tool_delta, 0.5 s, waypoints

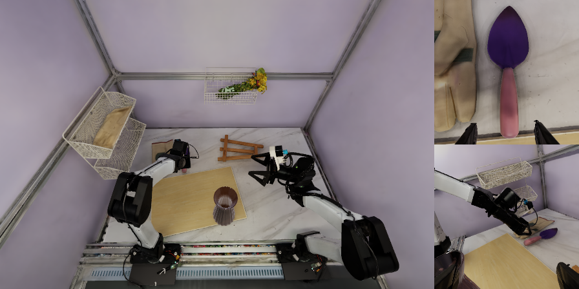R 151 613 398, -96 -3 27, 26 23 94, 92. L -186 798 535, -8 83 55, 99 0 13, 51. Camera 882, 0 77 64, 100 -1 0

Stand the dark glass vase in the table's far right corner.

R397407500537471472501 L500500500500500500499
